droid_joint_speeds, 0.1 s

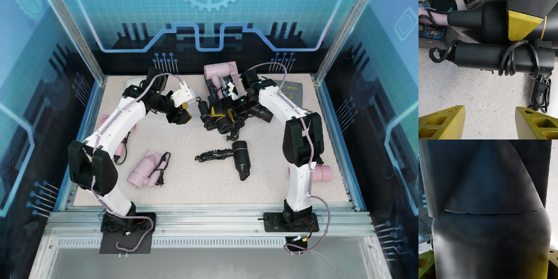R joints 19 118 99 -53 -52 12, 379 -35 165, -8 81 -58, 22 -56 -80, 65. L joints -20 96 87 -48 28 38, 363 87 217, 28 -59 -76, -92 -40 -2, 44. Camera -172 -1 943, 50 0 -87, 0 -100 0

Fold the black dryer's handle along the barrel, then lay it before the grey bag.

[0.01, 0.00, 0.00, 0.00, 0.00, 0.01, 0.74, 0.01, 0.03, 0.05, -0.06, -0.01, 0.00, 0.52]
